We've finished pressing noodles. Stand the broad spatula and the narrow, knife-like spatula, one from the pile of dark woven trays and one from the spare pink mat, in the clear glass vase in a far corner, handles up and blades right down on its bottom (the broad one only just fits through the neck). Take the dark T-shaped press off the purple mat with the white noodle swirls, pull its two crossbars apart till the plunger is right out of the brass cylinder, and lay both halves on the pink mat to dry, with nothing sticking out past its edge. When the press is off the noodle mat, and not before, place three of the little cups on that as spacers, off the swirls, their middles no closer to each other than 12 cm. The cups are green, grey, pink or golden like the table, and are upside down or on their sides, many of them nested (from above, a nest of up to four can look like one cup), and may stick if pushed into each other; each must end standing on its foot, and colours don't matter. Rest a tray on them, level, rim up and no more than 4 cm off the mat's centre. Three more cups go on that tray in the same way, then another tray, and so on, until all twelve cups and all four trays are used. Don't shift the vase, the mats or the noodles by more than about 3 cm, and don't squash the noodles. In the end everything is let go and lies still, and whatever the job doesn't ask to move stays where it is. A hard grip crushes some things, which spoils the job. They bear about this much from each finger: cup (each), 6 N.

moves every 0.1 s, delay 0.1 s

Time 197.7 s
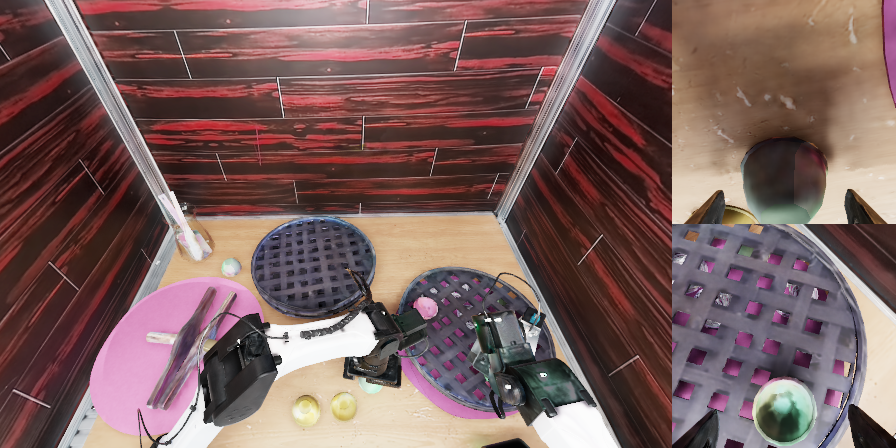C546 R582667313541580543576495436082 L514698313502600500598498480075

R497489503491490504500 L499514501
R496495501495493503500 L499510501
R496497500498496502500 L498509500
R497495502 L496509499
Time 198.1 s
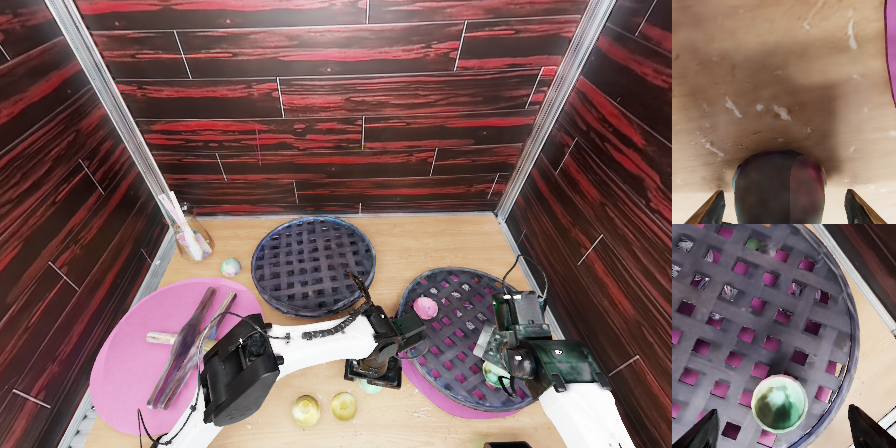C546 R582665313536585539581492442082 L514699314503600500598497480075

R498494503 L496509499499500503500
R499494504 L496508499499500503500
R499495504 L496507499499500503482
R500497503 L496506499499500503482
